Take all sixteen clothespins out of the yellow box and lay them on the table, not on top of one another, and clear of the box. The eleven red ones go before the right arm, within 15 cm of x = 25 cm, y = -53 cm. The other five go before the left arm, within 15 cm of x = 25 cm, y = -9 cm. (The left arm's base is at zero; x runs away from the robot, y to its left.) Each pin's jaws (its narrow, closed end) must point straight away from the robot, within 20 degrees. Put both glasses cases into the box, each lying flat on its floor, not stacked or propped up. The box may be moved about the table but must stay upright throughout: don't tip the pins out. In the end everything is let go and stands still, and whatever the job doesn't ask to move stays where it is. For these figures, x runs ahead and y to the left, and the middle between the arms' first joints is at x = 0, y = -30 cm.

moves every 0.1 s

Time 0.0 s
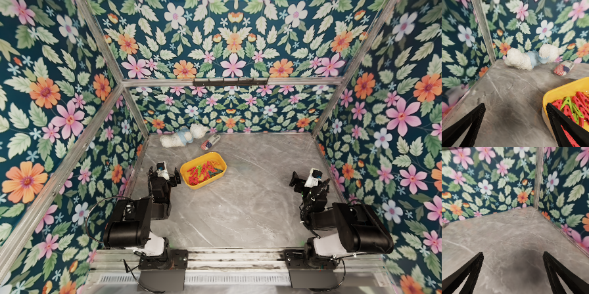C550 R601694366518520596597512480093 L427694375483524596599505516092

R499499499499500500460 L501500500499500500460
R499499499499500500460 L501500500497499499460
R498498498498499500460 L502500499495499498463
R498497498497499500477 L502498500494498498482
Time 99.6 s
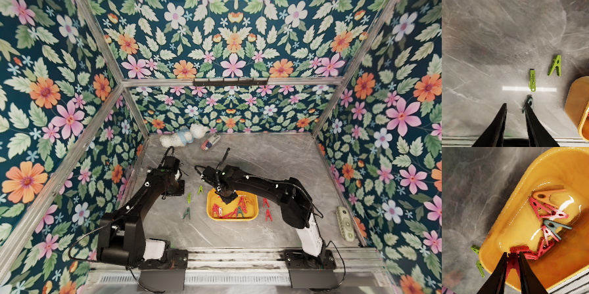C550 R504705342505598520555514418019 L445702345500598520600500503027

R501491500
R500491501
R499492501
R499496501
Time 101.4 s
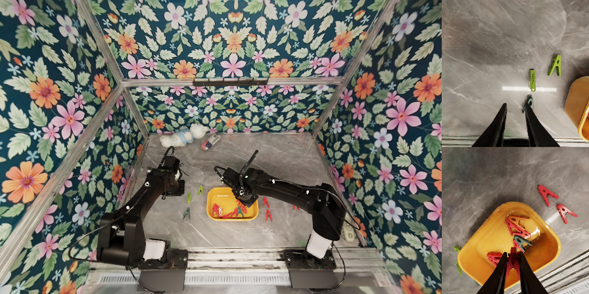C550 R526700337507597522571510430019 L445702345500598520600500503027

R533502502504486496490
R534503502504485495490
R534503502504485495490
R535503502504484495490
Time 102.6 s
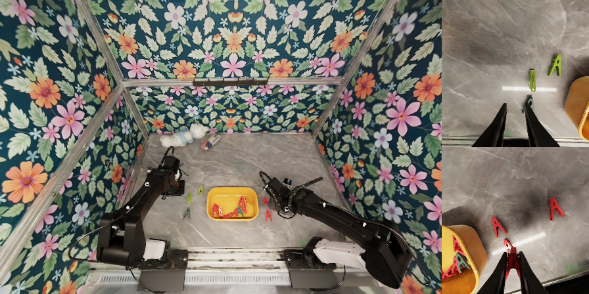C550 R565705330509594532592504462019 L445702345500598520600500503027

R533509503506482495490
R530508503505482495490
R527508504505482496490
R522508503504482497490
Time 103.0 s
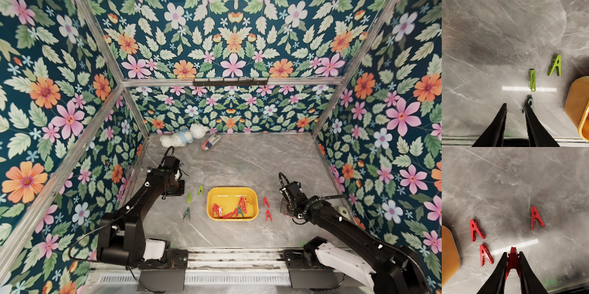C550 R578709329509592537596501473019 L445702345500598520600500503027

R519507503504482498490
R516506503504483498490
R514505504504484499490
R512504504503484499490
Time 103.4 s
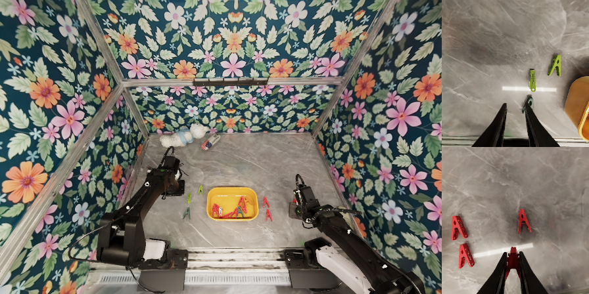C550 R586711327508591541598499482019 L445702345500598520600500503027

R511504505503485499490
R509505505503485500490
R509506505502486500490
R507509505499487501490
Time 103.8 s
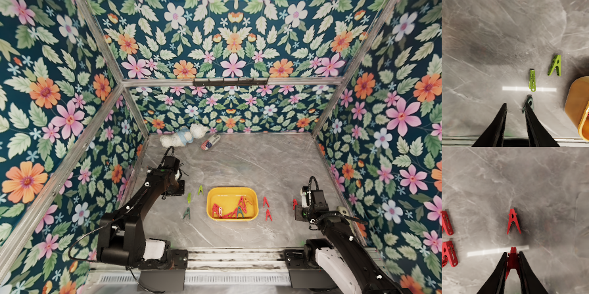C550 R592713326507591542599498489019 L445702345500598520600500503027

R505512506496487501490
R500515507493489502490
R496515507491491503490
R495508509495493503490
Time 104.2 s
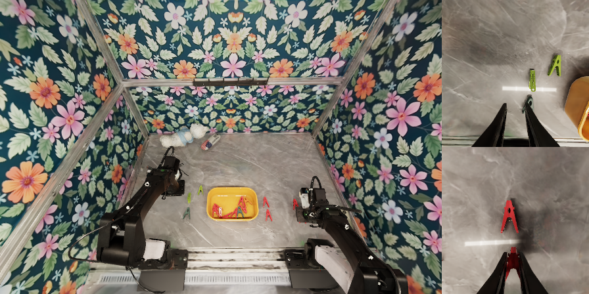C550 R594719325504595532600497496019 L445702345500598520600500503027

R496504511497496503490
R497500514499497502490
R497500515499497502490
R497499515500498502490
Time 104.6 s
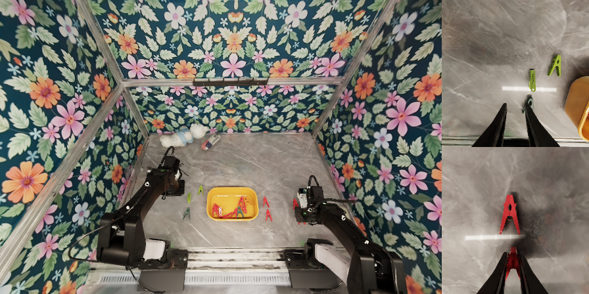C550 R594722324503597523600498498019 L445702345500598520600500503027

R497500513499498502490
R497500513499498502490
R498501513498498503490
R498500512
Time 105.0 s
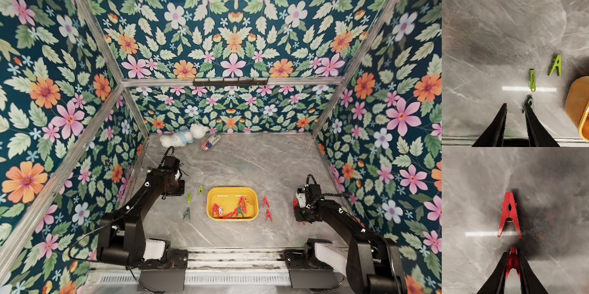C550 R594724324502598518600498499019 L445702345500598520600500503027

R497498512501498502490
R497496512503499502514
R497497512503499502513
R498496511503499502509
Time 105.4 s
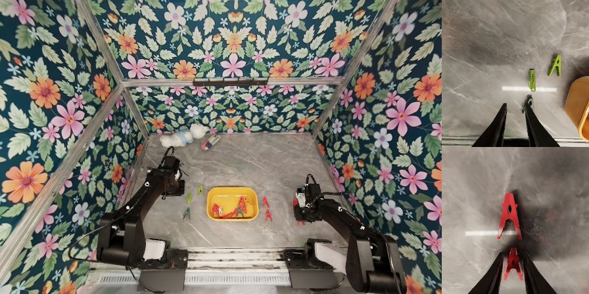C550 R594724324502599517600498499031 L445702345500598520600500503027

R498496511503499502500
R497497509502499502500
R498498506
R498500503
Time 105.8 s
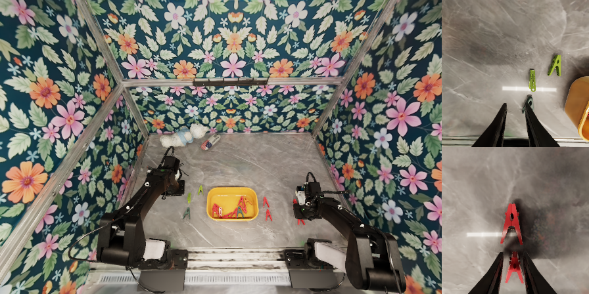C550 R593724327500598519600500500031 L445702345500598520600500503027

hold
hold
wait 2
R500496500503500500500
R501491500507500500500
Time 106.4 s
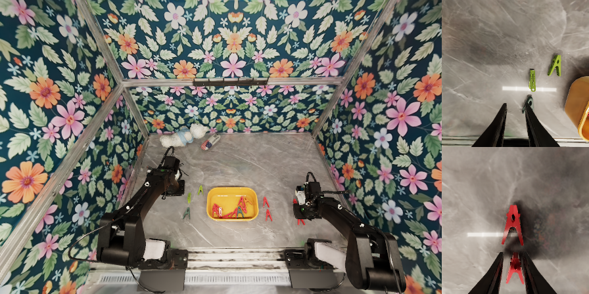C550 R593723327500598519600500500031 L445702345500598520600500503027

R501486500511500499500
R500486497512500499500
R496489493509501500470
R493490492507501500470
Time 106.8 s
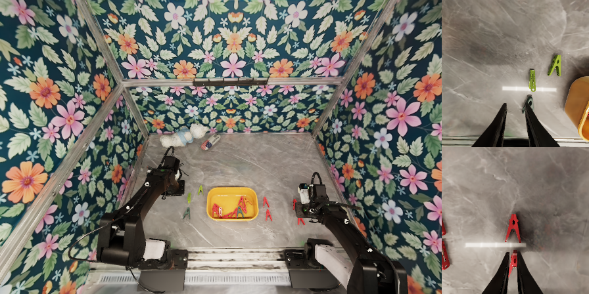C550 R593716330501593537600499501006 L445702345500598520600500503027

R486492494502502501489
R481496495498504501500
R478497497495506502500
R479494501495508501500
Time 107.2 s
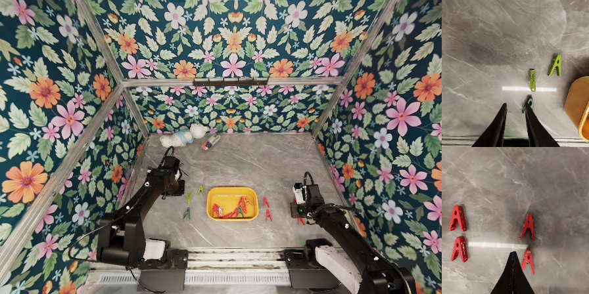C550 R585713330497593537600502504000 L445702345500598520600500503027

R478490505496510501500
R476489505497510501500
R473488506496511502500
R470487506496512502500
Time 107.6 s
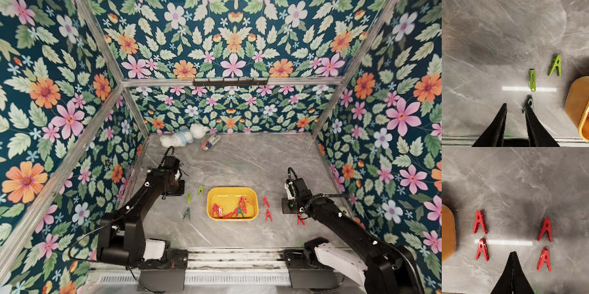C550 R574710332496594532600504501000 L445702345500598520600500503027

R468486508495512502500
R467486507495512502500
R479491504496511501500
R479491503496511501500
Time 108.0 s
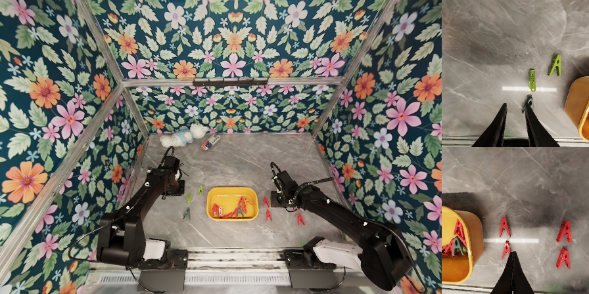C550 R562705336493596529600508496000 L445702345500598520600500503027

R476491503495510501500
R481493502496508500500
R477494504497508500500
R474496503496508501500
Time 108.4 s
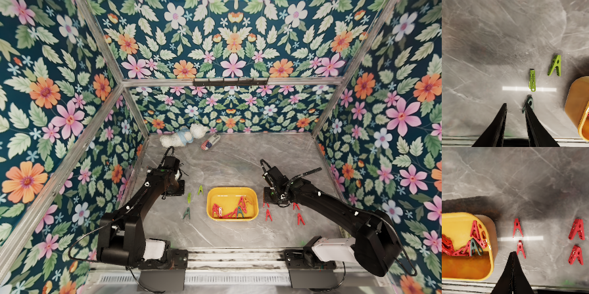C550 R553702338493596525599510491000 L445702345500598520600500503027

R477497503496507500500
R473498505496507501500
R470500505496508502500
R473502503496506501500
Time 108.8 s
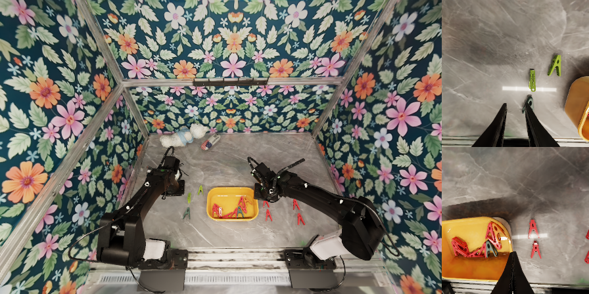C550 R543702341491597522598512487000 L445702345500598520600500503027

R471502503495506502500
R468501505495507503500
R473501504496506502500
R471504503496506502500
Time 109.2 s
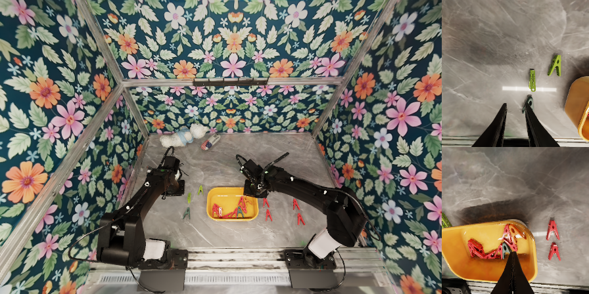C550 R532702344488597519597515483000 L445702345500598520600500503027

R472505502495506501500
R476504502496505500500
R486513499495504498500
R496519495494504495500
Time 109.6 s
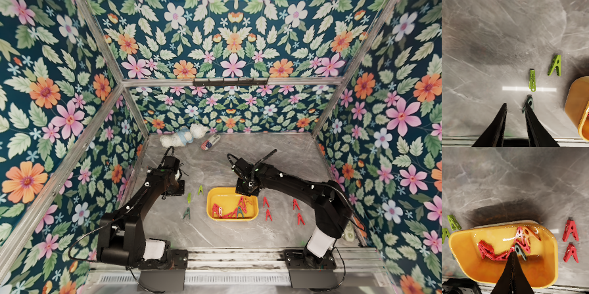C550 R524704346487598516597516480000 L445702345500598520600500503027

R500523495493503494500
R500521496494502494500
R500514496496502495500
R501511496497502495500
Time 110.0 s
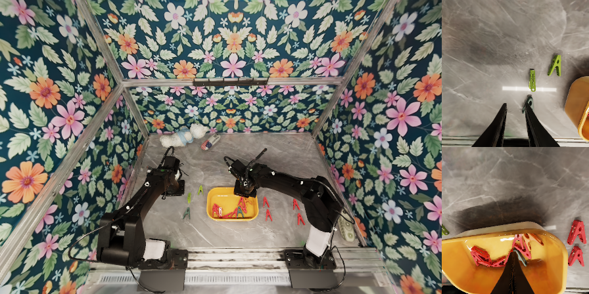C550 R523709345491599511597512478000 L445702345500598520600500503027

R502510496497502495500
R503512495497502495500
R504513495497502495500
R504512495497501495500
